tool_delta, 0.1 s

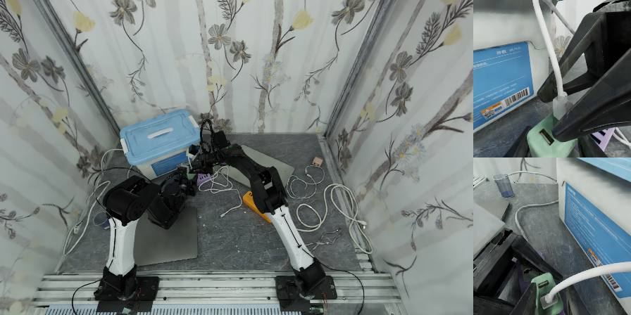R -198 794 579, -89 44 -12, -12 2 99, 29. L -207 833 570, 24 18 96, 97 1 -24, 43. Camera 887, 0 78 63, 100 0 0

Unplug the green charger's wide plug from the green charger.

R500499500500500501471 L488500499500495501457
